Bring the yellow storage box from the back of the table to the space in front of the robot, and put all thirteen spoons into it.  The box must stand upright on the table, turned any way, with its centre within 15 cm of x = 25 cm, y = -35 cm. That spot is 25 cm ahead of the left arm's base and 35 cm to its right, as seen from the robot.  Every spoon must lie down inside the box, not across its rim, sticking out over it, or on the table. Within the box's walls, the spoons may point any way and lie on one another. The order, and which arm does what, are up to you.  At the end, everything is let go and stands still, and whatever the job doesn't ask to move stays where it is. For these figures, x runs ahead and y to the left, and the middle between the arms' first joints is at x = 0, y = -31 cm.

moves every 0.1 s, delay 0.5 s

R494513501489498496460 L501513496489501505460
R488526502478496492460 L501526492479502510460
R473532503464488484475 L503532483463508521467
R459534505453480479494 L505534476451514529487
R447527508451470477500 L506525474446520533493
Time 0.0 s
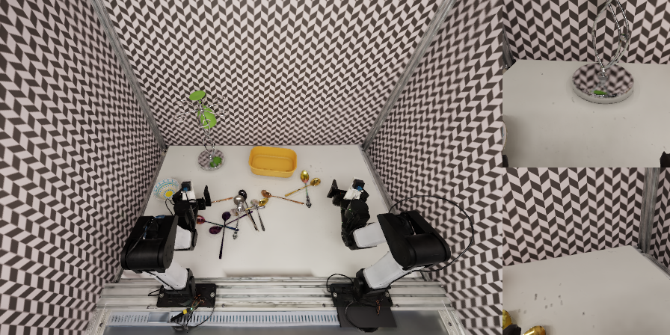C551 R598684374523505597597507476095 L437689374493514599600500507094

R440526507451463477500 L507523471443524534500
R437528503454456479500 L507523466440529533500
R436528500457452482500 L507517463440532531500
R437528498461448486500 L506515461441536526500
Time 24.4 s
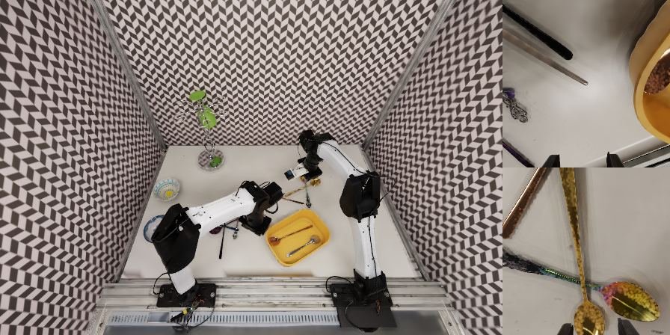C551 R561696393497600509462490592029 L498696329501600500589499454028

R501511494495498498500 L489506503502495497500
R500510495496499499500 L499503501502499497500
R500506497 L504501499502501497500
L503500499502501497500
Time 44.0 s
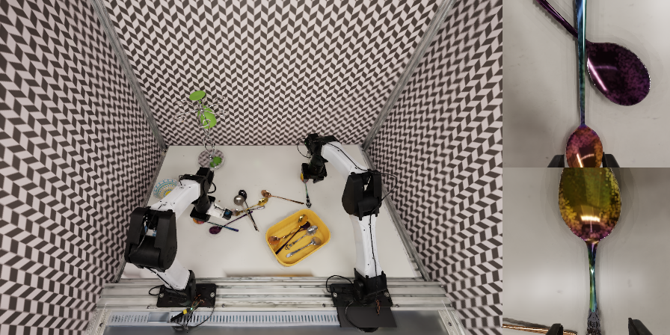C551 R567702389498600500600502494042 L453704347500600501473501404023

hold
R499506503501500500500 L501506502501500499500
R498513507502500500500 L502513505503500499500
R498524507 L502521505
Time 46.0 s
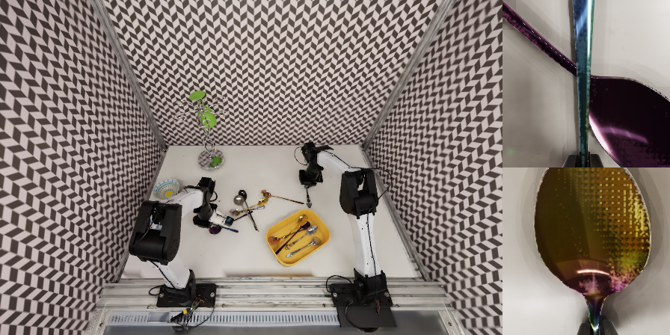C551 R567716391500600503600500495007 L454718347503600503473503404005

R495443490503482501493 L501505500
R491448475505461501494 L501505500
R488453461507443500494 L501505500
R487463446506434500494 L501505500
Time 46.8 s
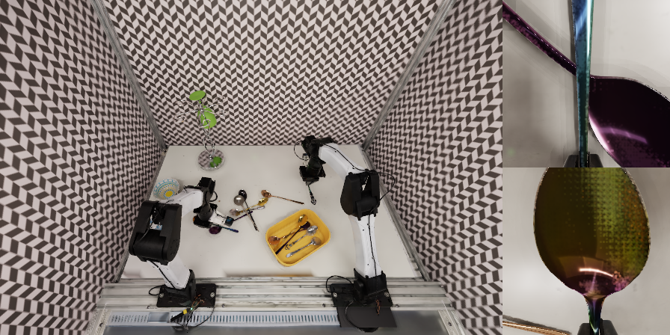C551 R565702385500600499599500514007 L454718347503600503473503404005

R489485447505433500494 L501505500
R489485448504434500494 L501505500
R489486447504435500494 L501505500
R489491443503441500494 L501505500
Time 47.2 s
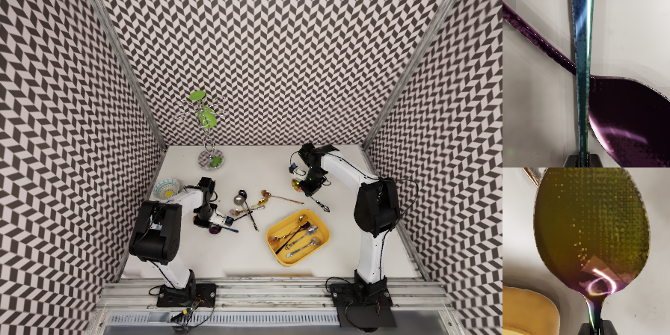C551 R561696366500600499570501571007 L454718347503600503473503404005

R490495439502446500494 L501505500
R489502440502455501494 L501505500
R488508442502462501494 L501505500
R493510455502474501494 L501505500
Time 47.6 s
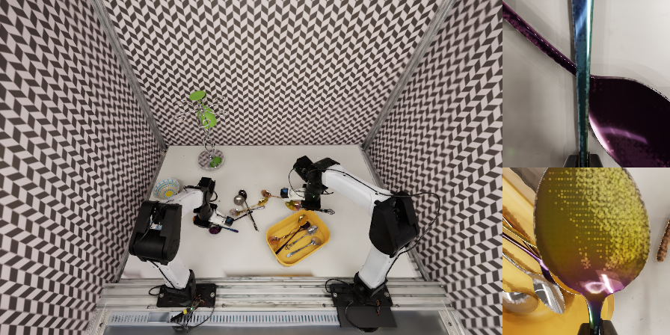C551 R555692348500600501504499600007 L454718347503600503473503404005

R496508467501482501494 L501505501
R500504485502491501494 L501505500
R502501494502495501494 L501505500
R503500497501497501494 L501505500
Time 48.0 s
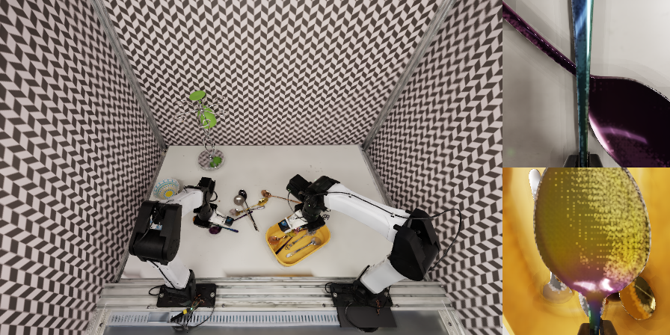C551 R550692330500600502460499592007 L454718347503600503473503404005

R504499497 L501505500
R505499497 L501505500
R505499497 L501505500
R504499497 L501505500
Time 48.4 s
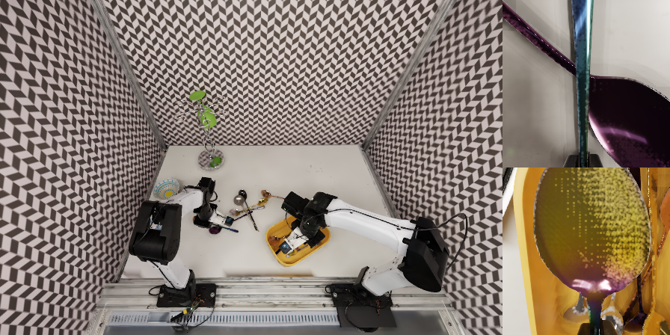C551 R548694321500600501444499583007 L454718347503600503473503404005

R503500498 L501505500
L501505500
L501505501
L501505500
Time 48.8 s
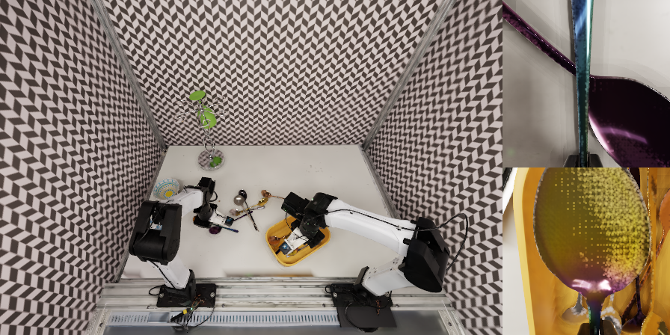C551 R548694320499600502443498582007 L454718347503600503473503404005

L501505500
L501505500
R497508503502500502494 L501505500
R493517506503500503494 L501505500
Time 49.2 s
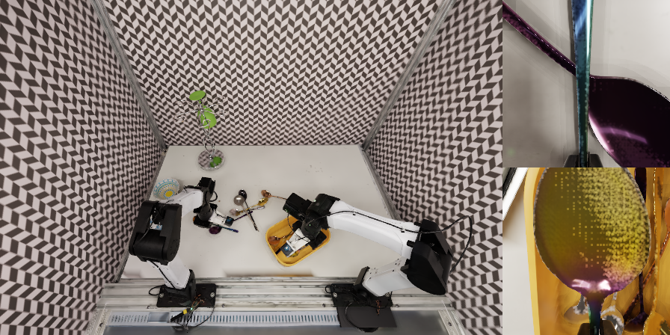C551 R548694320499600502442498581007 L454718347503600503473503404005

R493529505502500503494 L501505500
R492536506502500503494 L501505500
R495536504501500501494 L501505500
R496533503500500500494 L501505500
R496523503 L501493497497500501496
R496517503500500500494 L500481493496500501496
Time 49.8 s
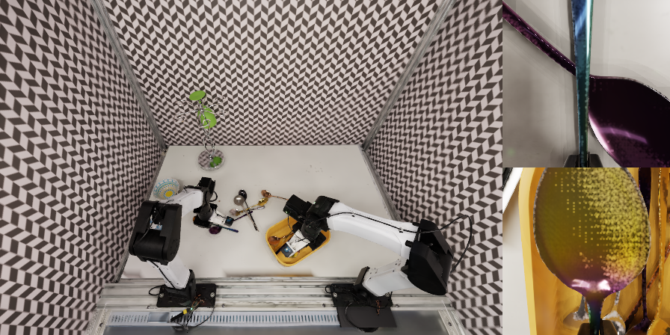C551 R548697320498600503442497581007 L454718347503600503473503404005

R497511502500500500517 L500474493496500501496
R498508502499500499517 L500469495
R503496497498500497514 L501453493497499501496
R508486493496500495500 L501439489497498501496
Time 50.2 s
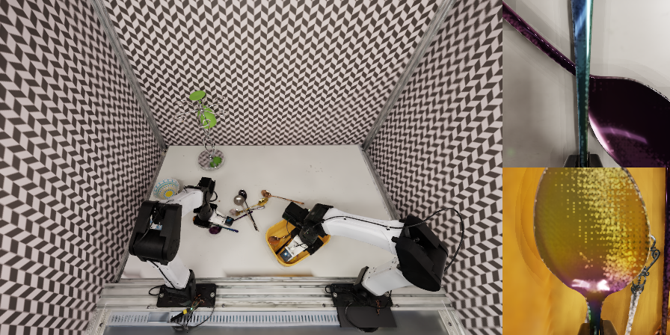C551 R549708319498600503442497581007 L454718347503600502473503404005

R511461495496502495512 L523435488499485500496
R511437499497504497512 L543439484502473500496
R526435512500515500506 L564460473499466500496
R546447520500526500500 L570477466497461500496
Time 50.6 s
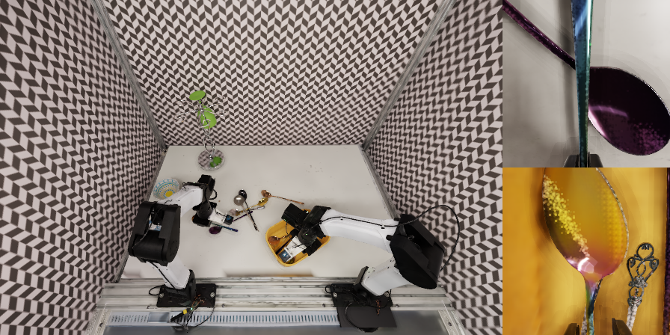C551 R548710320498600504442496581022 L454714346502600499473500404005

R567473522497535498500 L570487464496460501496
R571487522495538497500 L571491468497460501496
R570492524496540499500 L572493472498461502496
R568493526497540500500 L572493473499461502496
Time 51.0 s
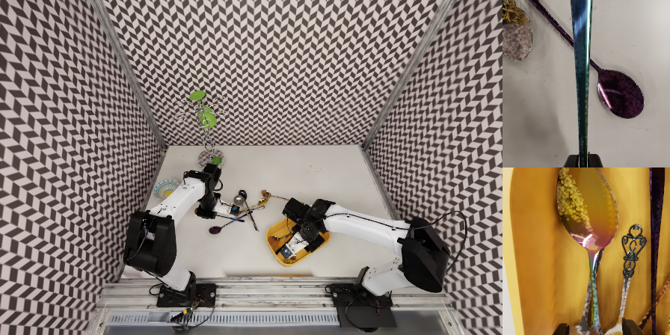C551 R549698321498600503443496582034 L464696346503600503482504402005

R566492528499540501500 L572492474499462502496
R564491531500540501500 L571492474500463502496
R564495533499540501500 L571494475500465502496
R565498534499539502500 L571497474500468502496
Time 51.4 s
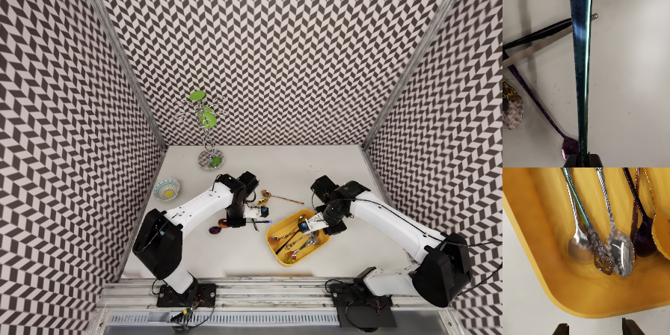C551 R574689331500600504484496599034 L493693334503600500512500401005

R562505533499534502500 L564502477500473502496
R559510532500530502500 L556507480501477502496
R543511526500521502500 L537506487501482502496
R530509521501515501500 L525504492501487502496
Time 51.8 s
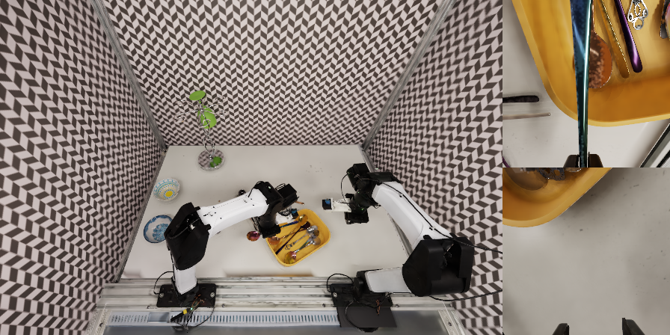C551 R595687339502600504524495597034 L516693326503600500536499407005

R513504515502508501500 L510499497501491502496
R505501511502505501500 L503495499502494502496
R501500508501503501500 L498495501502495502496
R500500508501503502500 L497495502502496502496
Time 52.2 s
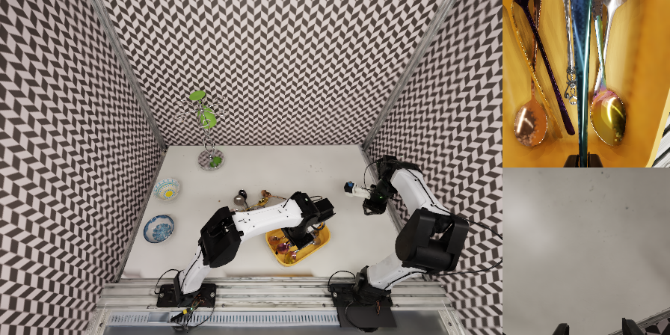C551 R617689347503600501557497582034 L539696318504600500554498416005

R500500508501503502500 L498495503502497502496
R500501507501503502500 L498495502502498502496
R500501505 L498496502
R500501503 L497499502
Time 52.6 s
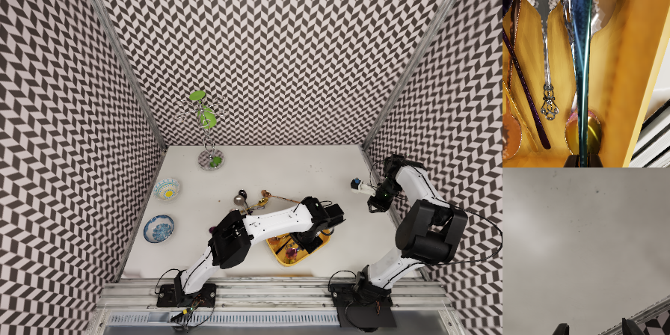C551 R622690350504600501563497578034 L544698316503600499559498420005

L497501502
L499501502
hold
hold
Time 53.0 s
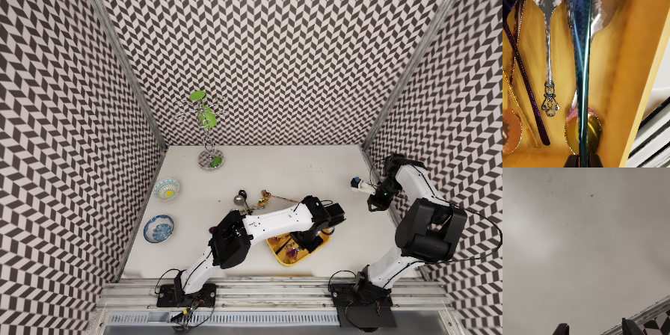C551 R622690351503600502564497577034 L544696316503600499561498421005

hold
hold
hold
L505509502501500498496
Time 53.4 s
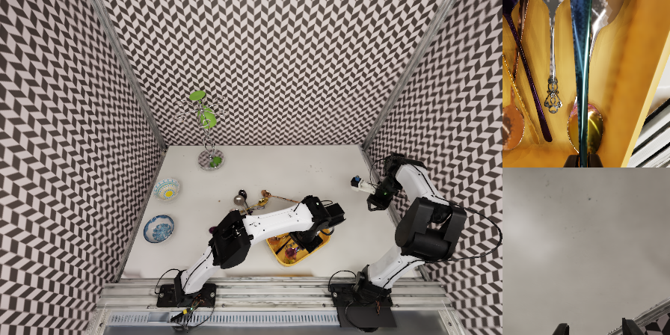C551 R622690352502600502565497576034 L543696316501600500562499422005

L509518503502500496496
L507532503501500496496
L504543502
L502540501500500499496
L503534500
L503525500500501498496
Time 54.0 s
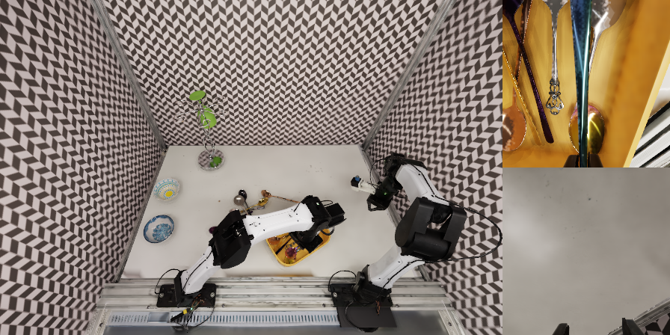C551 R622690352502600502565497576034 L544697317502600501562500422005

L501519500
L502512500500501499517
L501509499500501499517
L496497497499501502513
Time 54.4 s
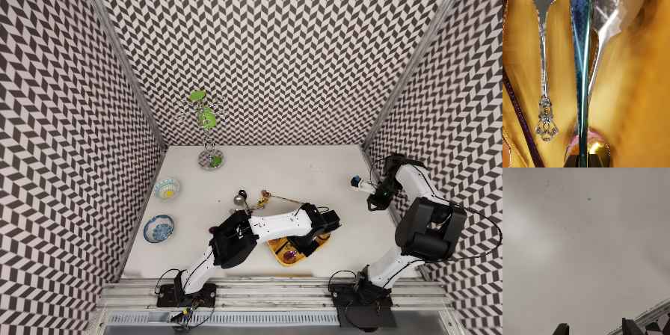C551 R622690352502600502565497576034 L543708316501600501562500422005

L491486496498501504500
L492460500499498502500
L495437504500494499500
L479440516500475498500
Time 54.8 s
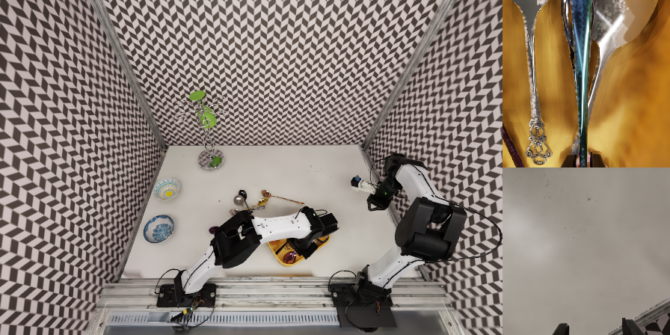C551 R622690352502600502565497576034 L544713317502600501562500422020

L459451526500456499500
L441473537498444499500
L439488541499440498500
L442498540499441497500
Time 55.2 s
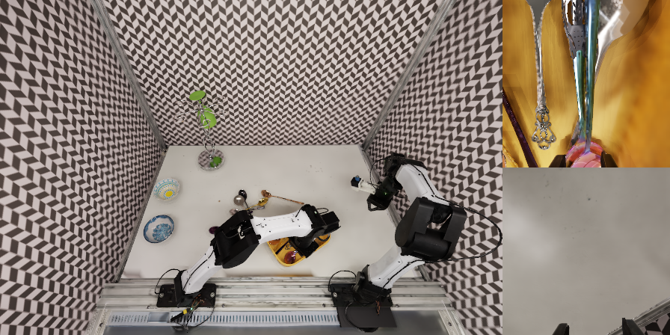C551 R622690352502600502565497576034 L543707317501600501562500422021

L449501540501443495500
L451502542502446494500
L450501544503450494500
L449504543503457495500
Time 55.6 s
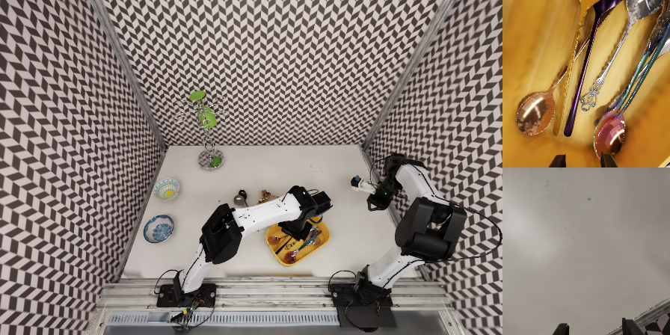C551 R622690352502600502565497576034 L532695326501600502588500452021

L449508540502464496500
L460508529502475496500
L471505520502483497500
L488500509502492497500
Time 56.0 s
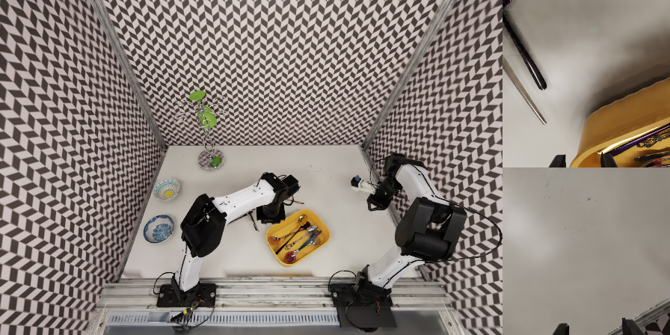C551 R622690352502600502565497576034 L512697338499600501600501509021

L498496502502497497500
L501495498502499497500
L501495498501499497500
L500496497501499497500
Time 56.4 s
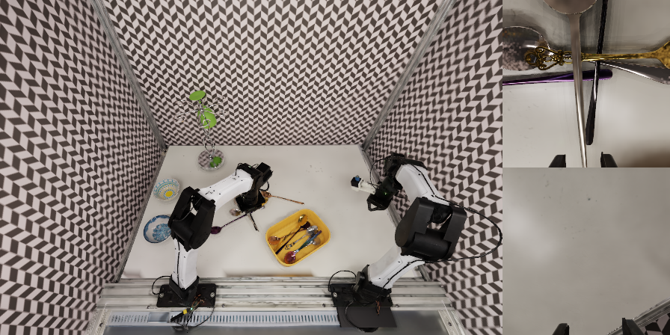C551 R622690352502600502565497576034 L495702351498600501589501546021

L501495497
L501495498
L502497499
hold
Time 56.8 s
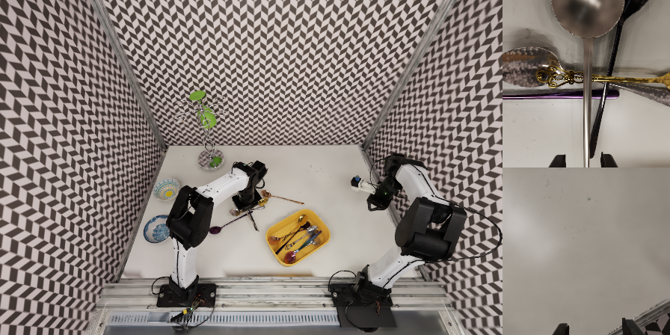C551 R622690352502600502565497576034 L493702353499600502587500550021

hold
hold
hold
hold
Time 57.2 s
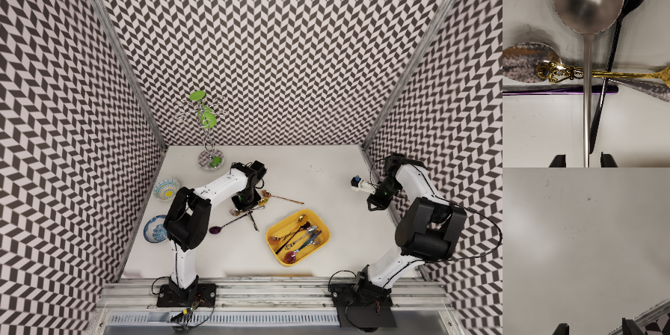C551 R622690352502600502565497576034 L493701352501600503586498550021

L501507502501501501505
L503514505501501501505
L504523506
L504531507
L502536504499501503500
L501537502498502503500
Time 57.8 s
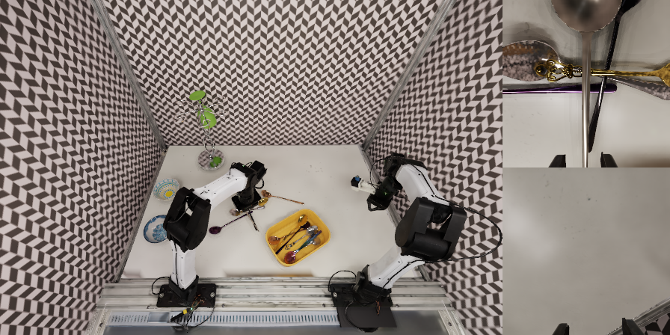C551 R622690352502600502565497576034 L494701352502600503586497550022

L500532501498502503500
L500527501499502503500
L500522501499501503500
L499520499498501503500
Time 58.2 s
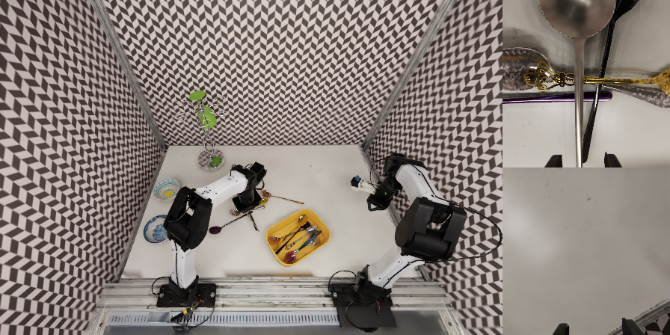C551 R622690352502600502565497576034 L494707353502600504586496550025

L498516499498501503500
L498514499498501503500
L498513499498501503500
L498512499498501503500
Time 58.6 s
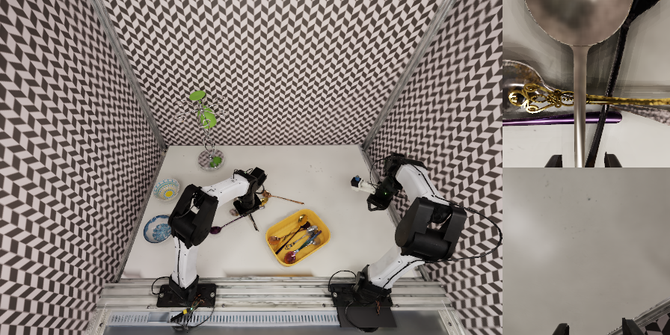C551 R622690352502600502565497576034 L494712353502600503586497550025

L497512498498501503496
L497512498498501503500
L497511498498501503500
L498506499
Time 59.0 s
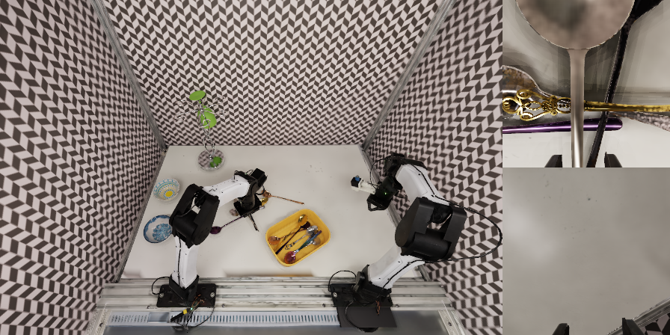C551 R622690352502600502565497576034 L495714353502600503586497550025

L499502500
hold
L500499501501501501489
L500499501501501500489
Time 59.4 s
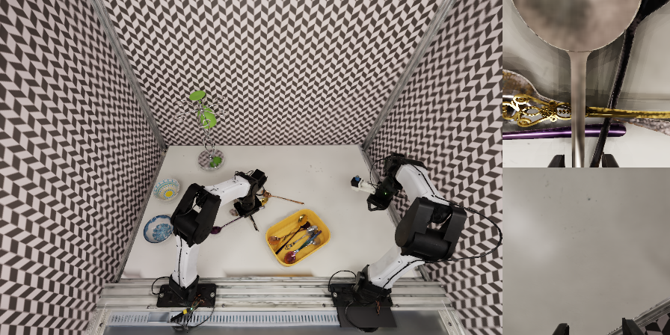C551 R622690352502600502565497576034 L494716353501600502587498550022

L500499501500501500494
hold
hold
hold
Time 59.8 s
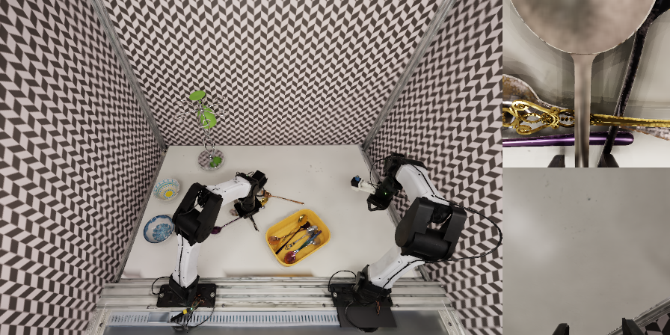C551 R622690352502600502565497576034 L494717353499600501587500550019

L500498500500500500488
L500498500500500500488
L498491498499500501494
L496483496498500501494
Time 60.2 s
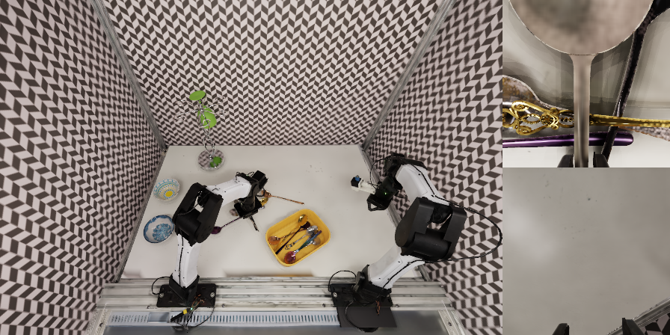C551 R622690352502600502565497576034 L494717353499600501587500549011

L495464493497500502494
L496446492497501502494
L511433492502519498494
L523427491506536494494
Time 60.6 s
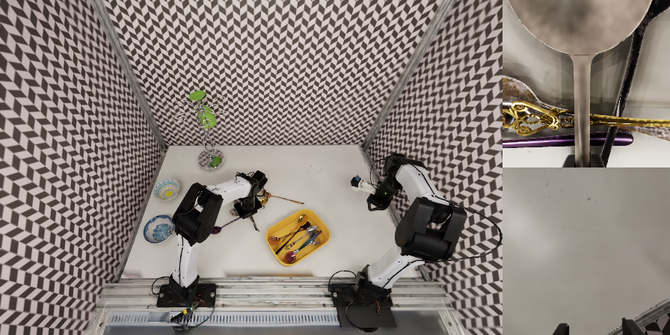C551 R622690352502600502565497576034 L494717353499600501587500549006

L535445483508552493494
L540465478508562494494
L540482474507565496494
L542487475508565497494
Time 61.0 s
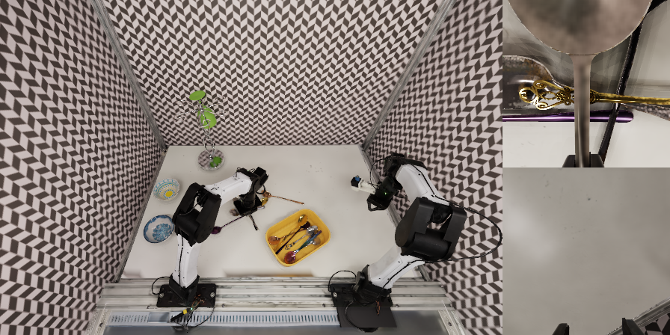C551 R622690352502600502565497576034 L494710352497600498588504547006

L544486478510564495494
L547485480511562494494
L552486480511557493494
L556489479511552493494
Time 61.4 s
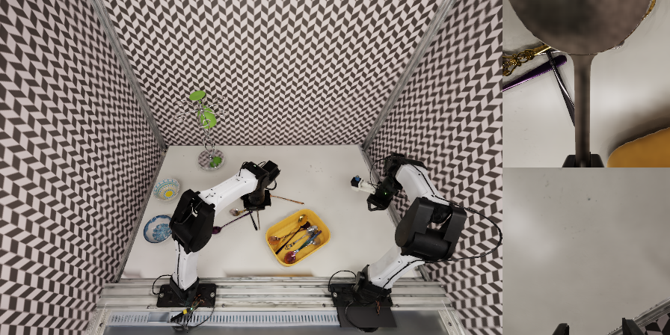C551 R622690352502600502565497576034 L505696349503600505600497500006

L558497478508542494494
L557507478505533495494
L545509484503522496494
L534506490502514496494
